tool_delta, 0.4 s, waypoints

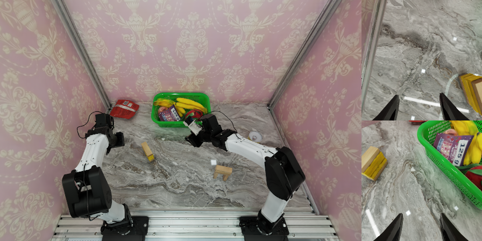R 45 747 496, -60 66 45, 61 0 79, 52. L -336 760 462, -11 90 41, 97 1 24, 54. Camera 897, 0 78 62, 100 0 0

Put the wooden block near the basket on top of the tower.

R508495489502503498501 L500500500500500500501
